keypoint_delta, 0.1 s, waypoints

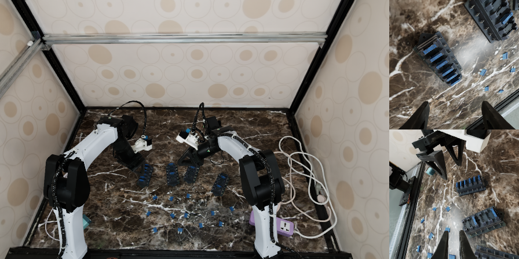R -61 792 459, -86 47 -19, 9 52 85, 14. L -245 831 445, 22 95 -20, 76 -30 -58, 64. Camera 929, -1 79 62, 100 1 0

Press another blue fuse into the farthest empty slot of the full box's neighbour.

R498505494501488485499497490 L534496440447519487510496552
